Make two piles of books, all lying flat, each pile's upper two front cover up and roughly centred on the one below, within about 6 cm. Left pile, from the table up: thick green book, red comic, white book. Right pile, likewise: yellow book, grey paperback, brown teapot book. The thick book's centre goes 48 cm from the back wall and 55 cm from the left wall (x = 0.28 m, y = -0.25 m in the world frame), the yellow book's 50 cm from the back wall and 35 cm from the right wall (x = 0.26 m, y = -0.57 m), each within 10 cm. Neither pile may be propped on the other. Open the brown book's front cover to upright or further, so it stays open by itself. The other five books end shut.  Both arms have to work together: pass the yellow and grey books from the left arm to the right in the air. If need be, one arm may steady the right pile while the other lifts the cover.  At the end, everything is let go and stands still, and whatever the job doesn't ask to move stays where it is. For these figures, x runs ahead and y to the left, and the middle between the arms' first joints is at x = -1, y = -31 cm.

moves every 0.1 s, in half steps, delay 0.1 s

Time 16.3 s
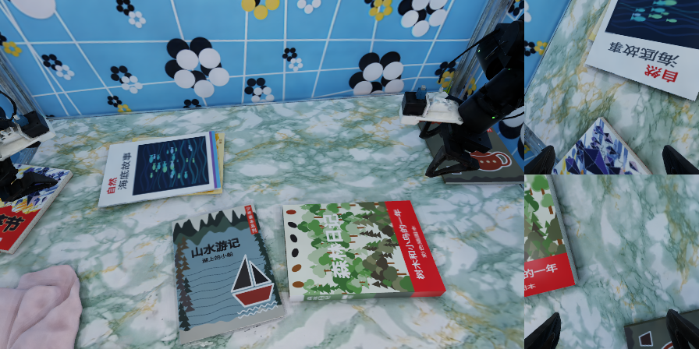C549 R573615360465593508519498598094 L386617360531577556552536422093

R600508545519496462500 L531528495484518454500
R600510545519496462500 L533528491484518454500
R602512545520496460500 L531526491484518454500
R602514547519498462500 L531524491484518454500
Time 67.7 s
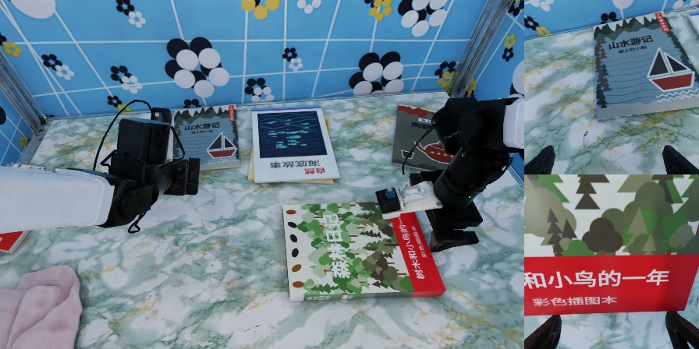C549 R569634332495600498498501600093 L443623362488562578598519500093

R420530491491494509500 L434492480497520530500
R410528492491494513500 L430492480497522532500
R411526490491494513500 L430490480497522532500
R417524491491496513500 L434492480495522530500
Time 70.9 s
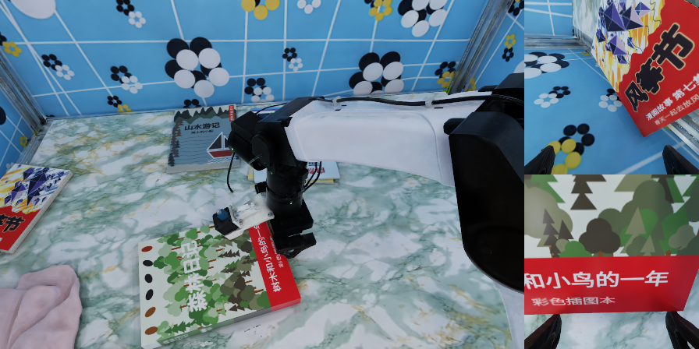C549 R502634329499600497473503596093 L350620328472555579519584449093

R455532486491498511500 L487514509504508504500
R483526490491500511500 L493502511504508504500
R509520495491500511500 L495506508502506500500
R509520493491500511500 L497510506
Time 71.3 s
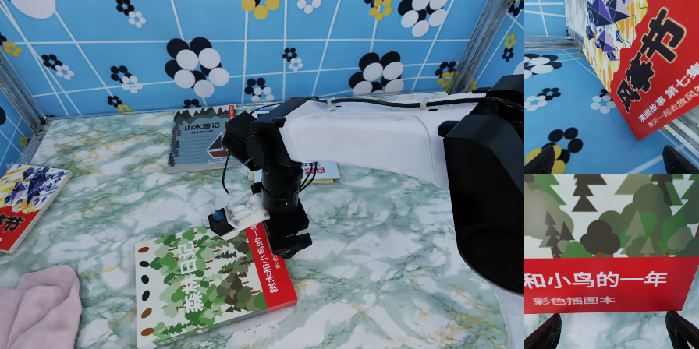C549 R501634329499600496473503596093 L349622328473554580516584449093

R510502495491498511500 L497512506
R508484497493498509500 L497512506
R510468499497498508500 L498514504
R510462499497498506500 L498512504
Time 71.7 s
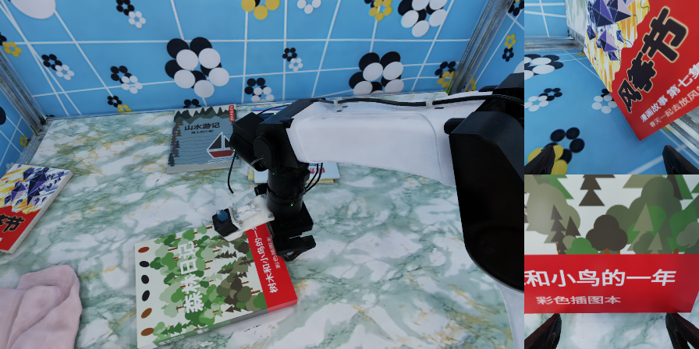C549 R502634328496600494473505596093 L349622328473553580515585449093

R508464501 L498514504
R506470503 L498514504
R506476503 L498514504
R506476501 L498514504
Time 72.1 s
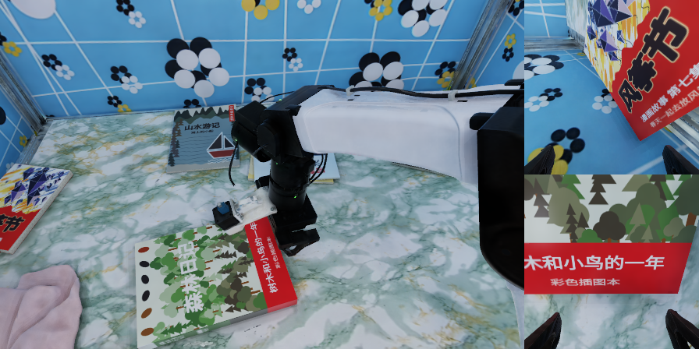C549 R503629328495600494472504596093 L349622328473553580515585449093

R504476502 L498514504
R504474502 L498512504
R502478504 L498508502
R504484502 L498504502
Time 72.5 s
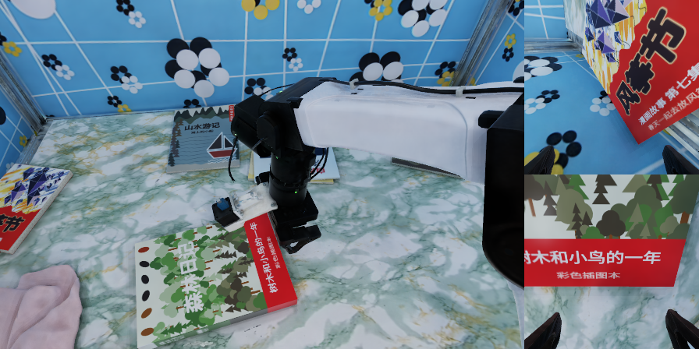C549 R503627328496600494472505596093 L349623329474554580515584449093

R502490502
R504494502
R502494504 L498504500
R502494504 L500506500
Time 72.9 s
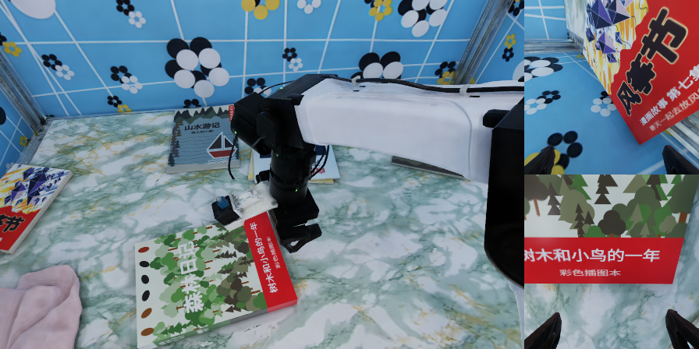C549 R503626327496600493472505596093 L348623329475553581515585449093

R502494504 L500504498
R502494504
R502494504
R502494504
R502494504
R502494504
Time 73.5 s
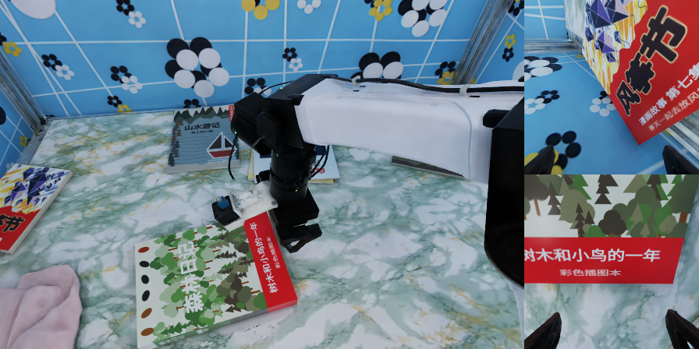C549 R503626327496600493472505596093 L348624329475553581515585449093

R502494504
hold
hold
hold
